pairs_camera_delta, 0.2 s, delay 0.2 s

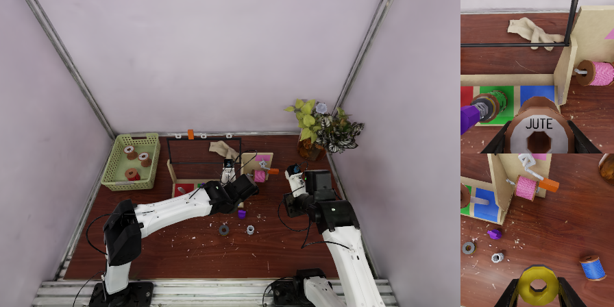R 202 153 742, -15 8 99, 97 -20 16, 39. L -3 122 843, 1 -15 99, 100 -1 -2, 53. Camera 900, -1 -63 -77

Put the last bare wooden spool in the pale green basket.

R: position x=+0 y=+0 z=+0 rotation rx=-0.1 ry=+0.0 rz=+0.0 grip=-39 | L: position x=-12 y=-9 z=-23 rotation rx=-0.3 ry=-0.4 rz=+0.4 grip=-40
